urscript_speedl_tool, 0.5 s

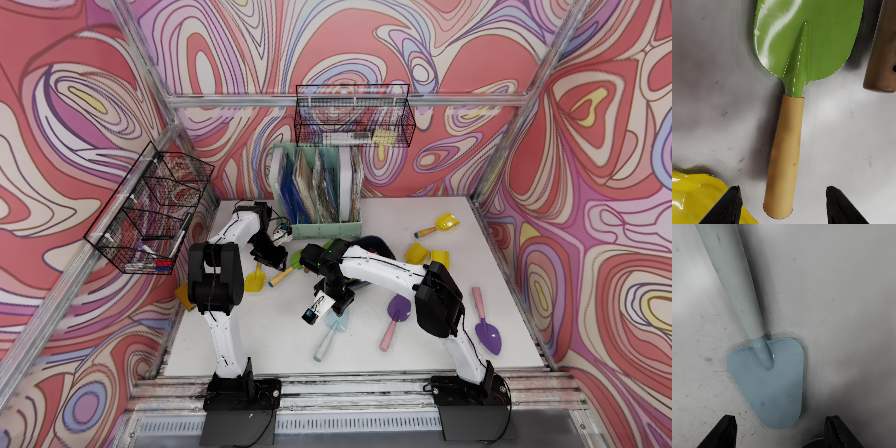R -13 793 337, -7 99 -15, -77 4 64, 49. L -203 809 489, 20 98 -7, 86 -21 -47, 49. Camera 880, 0 77 64, 100 0 0

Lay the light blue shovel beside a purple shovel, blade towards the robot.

speedl(in_tool([0.071, -0.043, 0.035, 0.07, -0.01, -0.30]), a=5) # right
rq_move(125) # right
speedl(in_tool([-0.001, 0.002, 0.000, -0.01, 0.01, 0.01]), a=5) # left
rq_move(125) # left
